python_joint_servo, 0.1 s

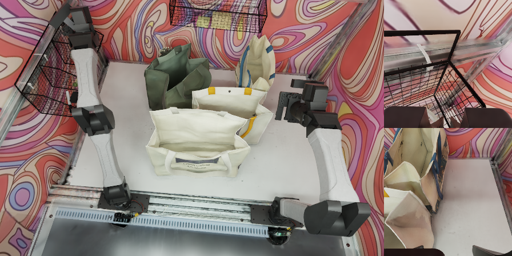R joints 1 73 73 -44 1 1, 333 -300 231, 73 0 -68, 0 -100 0, 73. L joints 15 133 154 -48 -29 -35, 560 524 316, 62 68 -40, 79 -52 33, 10. Camera -155 27 961, 48 3 -88, 9 -100 1
right.servo_j([0.017, 1.270, 1.277, -0.764, 0.018, 0.017])
right.gripper.move(0.073)
left.servo_j([0.268, 2.313, 2.686, -0.842, -0.514, -0.607])
left.gripper.move(0.010)

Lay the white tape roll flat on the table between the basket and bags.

left.servo_j([0.267, 2.308, 2.663, -0.861, -0.487, -0.600])
